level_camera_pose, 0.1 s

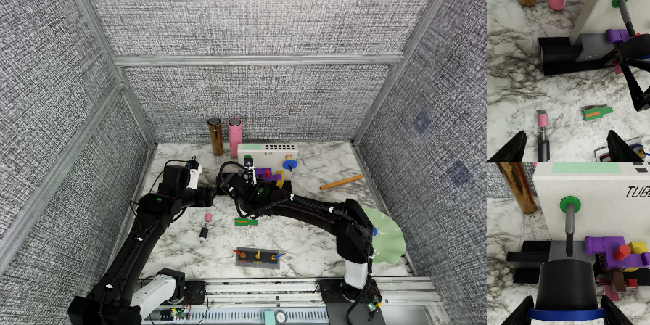R 11 697 468, -2 58 82, 100 3 0, 62. L -147 666 396, 33 75 58, 94 -26 -21, 76. Camera 887, 0 78 63, 100 1 0
R503674367498558582600503500062 L463666349533575558594474479076

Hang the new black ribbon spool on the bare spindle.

R503674367501557582600501499021 L459666352526564572596489475077
